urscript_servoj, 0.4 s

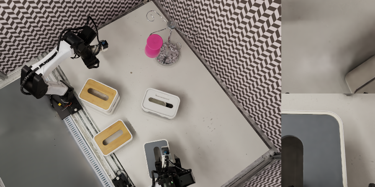R joints -15 69 50 -55 -36 -77, 252 -268 141, 36 50 -79, 90 -42 14, 68. L joints 18 71 62 -72 11 20, 221 343 147, 18 -14 -97, -6 -99 13, 68. Camera 139 -219 1380, 15 22 -96, 83 -56 0
servoj([-0.2574, 1.2052, 0.8786, -0.9631, -0.6213, -1.3506]) # right
rq_move(71) # right
servoj([0.3119, 1.2462, 1.0749, -1.2510, 0.1923, 0.3527]) # left
rq_move(73) # left

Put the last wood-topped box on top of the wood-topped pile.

servoj([-0.2759, 1.1378, 0.9163, -1.0113, -0.6213, -1.3517]) # right
rq_move(67) # right
servoj([0.0141, 1.1394, 1.0633, -1.3120, 0.1384, 0.0494]) # left
